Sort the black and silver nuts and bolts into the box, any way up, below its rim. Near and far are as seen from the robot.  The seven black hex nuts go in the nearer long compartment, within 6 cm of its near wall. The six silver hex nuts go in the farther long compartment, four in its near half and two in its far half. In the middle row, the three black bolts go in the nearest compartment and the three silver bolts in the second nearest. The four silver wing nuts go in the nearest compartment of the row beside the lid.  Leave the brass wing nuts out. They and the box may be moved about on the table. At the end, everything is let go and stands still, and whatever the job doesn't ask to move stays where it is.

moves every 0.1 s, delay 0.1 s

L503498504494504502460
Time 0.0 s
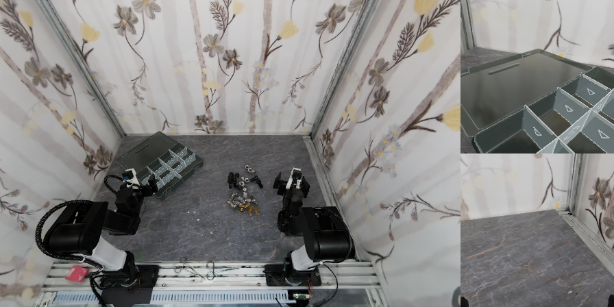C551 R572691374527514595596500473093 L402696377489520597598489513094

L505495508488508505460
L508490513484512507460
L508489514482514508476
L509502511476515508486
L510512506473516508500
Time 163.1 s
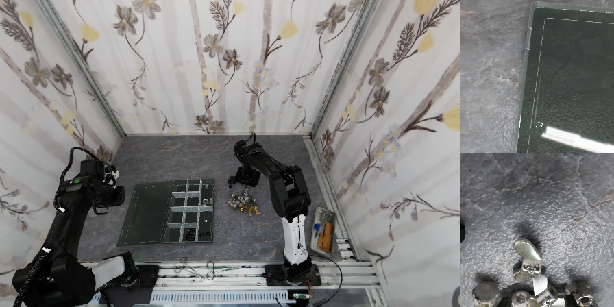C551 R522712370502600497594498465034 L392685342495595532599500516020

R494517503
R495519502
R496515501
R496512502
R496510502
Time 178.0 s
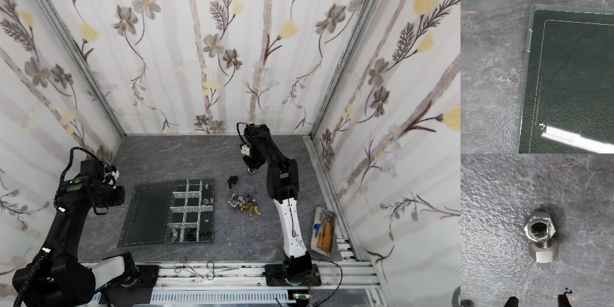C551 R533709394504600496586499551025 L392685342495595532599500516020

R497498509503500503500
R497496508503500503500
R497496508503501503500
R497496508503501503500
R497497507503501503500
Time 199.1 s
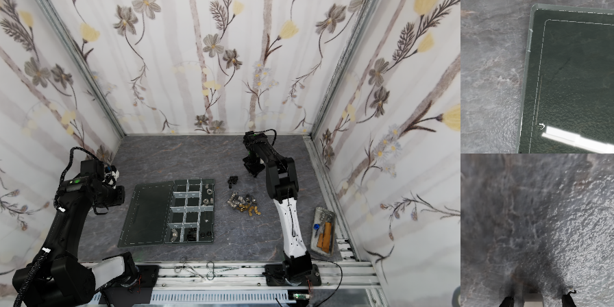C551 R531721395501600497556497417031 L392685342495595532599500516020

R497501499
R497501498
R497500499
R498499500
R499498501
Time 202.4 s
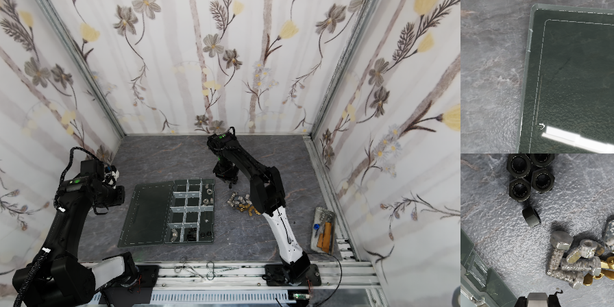C551 R497699368505600492595493470013 L392685342495595532599500516020

R467494472497481503490
R467497472497482503490
R467503471496484502490
R468507472496485501490
R470514475496488501490
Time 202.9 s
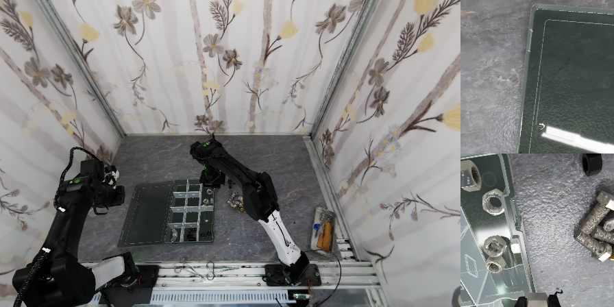C551 R483696357503600492600496493013 L392685342495595532599500516020

R473524477496491500490
R483525486496496499490
R491534494496499498490
R497538500496501498490
R499540501496501498490
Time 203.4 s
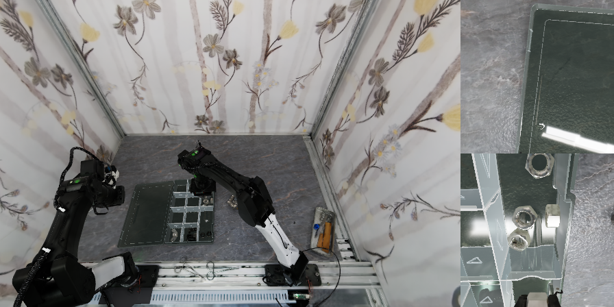C551 R477699350503600491600497503013 L392685342495595532599500516020

R498532502497501499490
R497528502
R498526502
R499527500
R499524499
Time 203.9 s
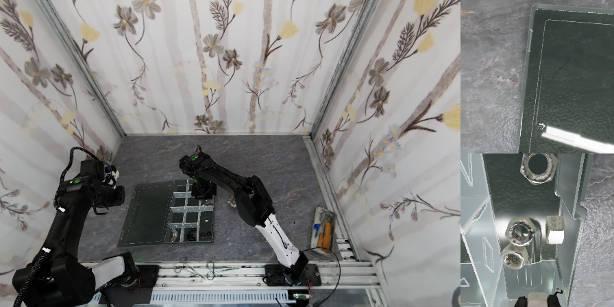C551 R477707350505599490600496503013 L392685342495595532599500516020

R499522500
R499521499
R499520499
R499517499
R499514499
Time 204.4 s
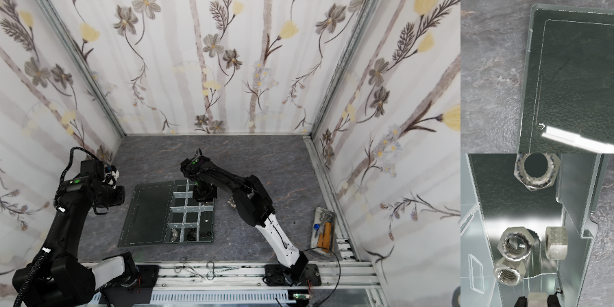C551 R477711350505599490600495503013 L392685342495595532599500516020

R499511499
R499509499
R499508499
R499508499
R500508499
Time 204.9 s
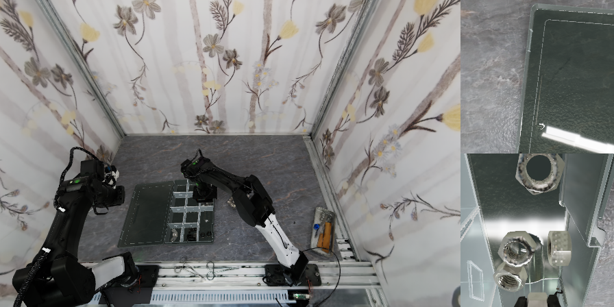C551 R477712350504599490600496503013 L392685342495595532599500516020

R501508499
R501507499
R501506499
R501505500
R501503500
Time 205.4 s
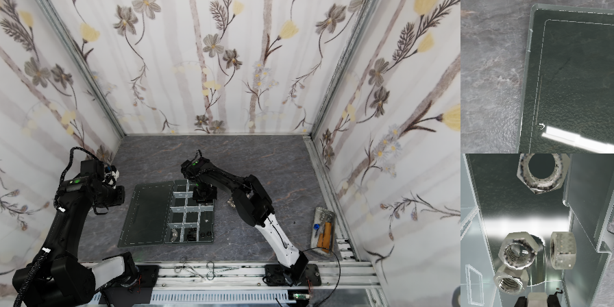C551 R477714349504599488600496503013 L392685342495595532599500516020

hold
hold
hold
R501500500500500500514
R501500500500500500505
hold
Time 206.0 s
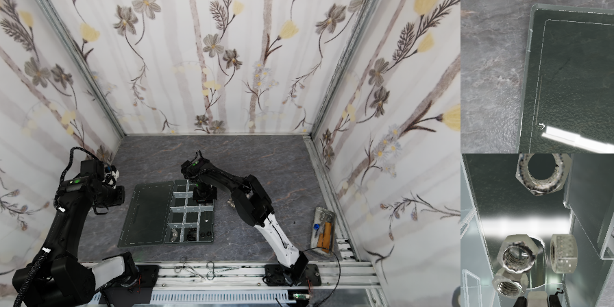C551 R477715350504599488600496502021 L392685342495595532599500516020

hold
hold
hold
hold
R499487502
R499475504
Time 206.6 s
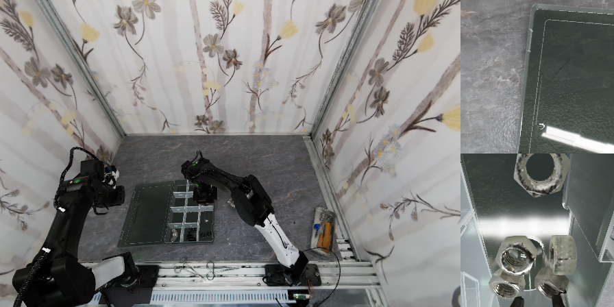C551 R477715350504599488600496502017 L392685342495595532599500516020

R498462504
R499455503
R510460502500503499500
R519468502500505498500
R532480507499510496500
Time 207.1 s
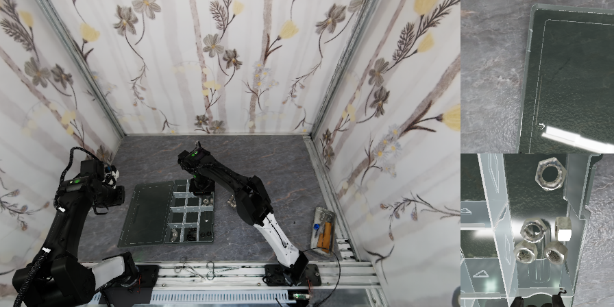C551 R476701352502599490600498501017 L392685342495595532599500516020

R538479514502515497500
R542482518504519499500
R542483520507521500500
R538488523510521501500
R532492526512520502500
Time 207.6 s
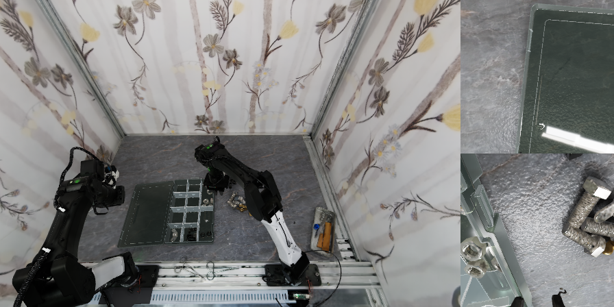C551 R492701357505599486598492480017 L392685342495595532599500516020

R519493521511515502500
R515495520510513503500
R512496519510511503500
R514496517509510502500
R510492516509508502500
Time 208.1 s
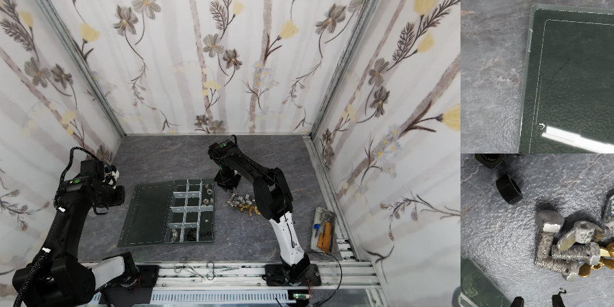C551 R502705362503599489591493460017 L392685342495595532599500516020

R507492514509506502500
R505493511509505502500
R504493510508504502500
R504493511508504501500
R504492512508504501500
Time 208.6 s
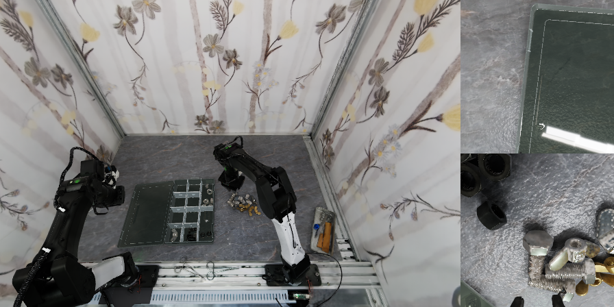C551 R504708363502600491589494455017 L392685342495595532599500516020

R505493511507504501500
R505493510507504501500
R504490510507503501500
R502488509507502501500
R500485508507501501500
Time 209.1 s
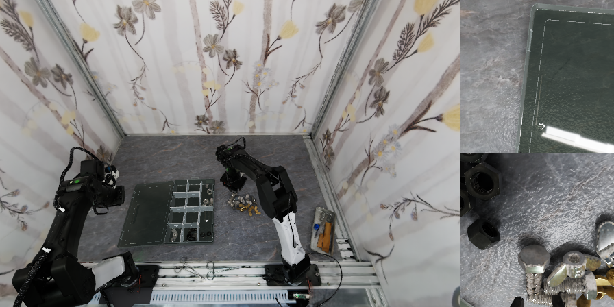C551 R506711365502600493587495451017 L392685342495595532599500516020

R500485507507501501500
R501485506506501501500
R501485506506500501500
R501486506505500501500
R501492504503500500500
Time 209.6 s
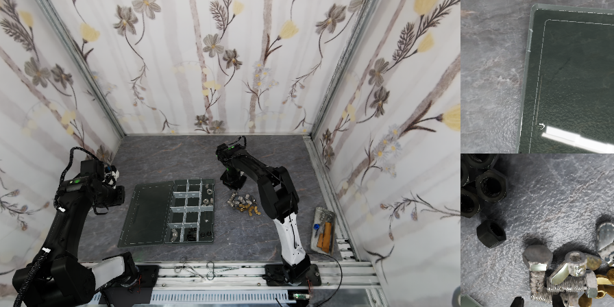C551 R506708366500600497587498450017 L392685342495595532599500516020

R500497503
hold
hold
hold
hold
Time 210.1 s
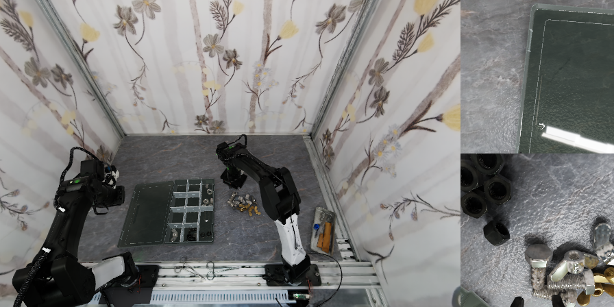C551 R506706367501600499587499450017 L392685342495595532599500516020

hold
R500503499
R501504498
R501504498
R501512499499501500521
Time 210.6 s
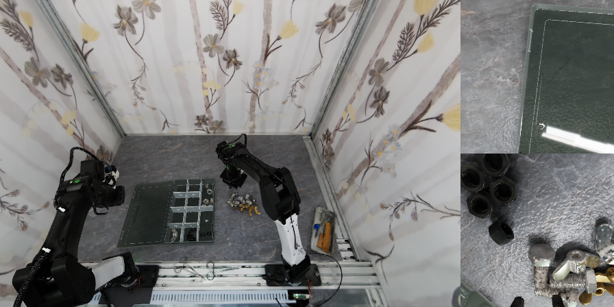C551 R506706367500600499587499450017 L392685342495595532599500516020

R501519500499502500521
R501524500499502500511
R501525500499502499500
R500524500
R500521501500502500500
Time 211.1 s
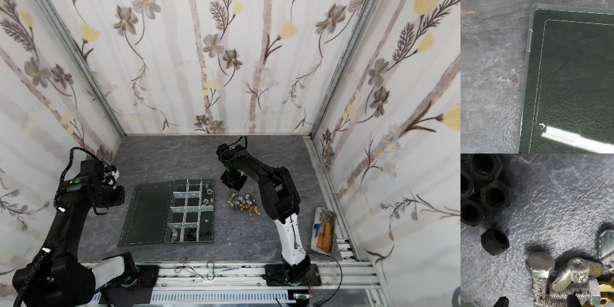C551 R506711367501600499586499449038 L392685342495595532599500516020

R501518500
R500517500
R500517500
R501515499
R501516498
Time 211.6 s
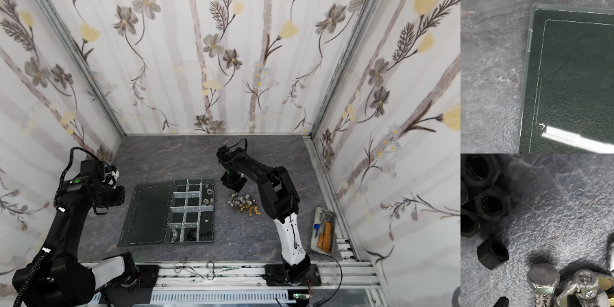C551 R506714368500600500585500448038 L392685342495595532599500516020

R501516498
R501514498
R502513498
R502511498
R502510497
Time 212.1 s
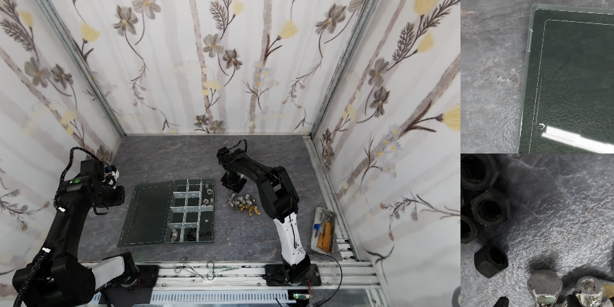C551 R506715368500600500585500448038 L392685342495595532599500516020

R502510497
R502510497
R502509497
R501505499
hold
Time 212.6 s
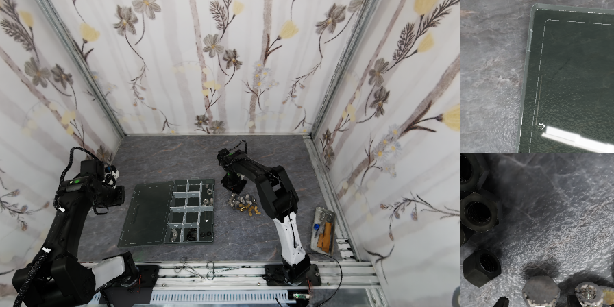C551 R507718367501600498585499448038 L392685342495595532599500516020

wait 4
R499502500
R499505500
R500507500
R500510499
R500511499
